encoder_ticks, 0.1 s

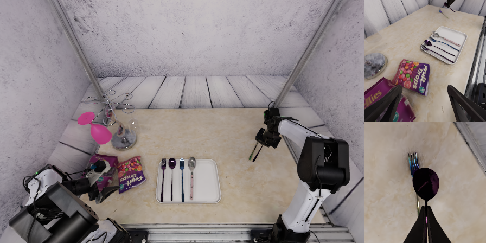R joints -6 113 83 -45 9 31, 420 -377 71, 23 -18 -96, -63 -78 0, 4. L joints 53 84 52 -81 51 119, 199 355 151, 46 -68 -57, -82 -57 0, 83. Camera -60 63 800, 66 0 -75, 0 -100 -1
1979,3338,2988,1531,2150,2398,4,2647,3006,2636,1126,2626,3405,83

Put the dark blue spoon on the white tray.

1979,3340,2983,1540,2153,2397,0,2647,3006,2636,1126,2626,3405,84
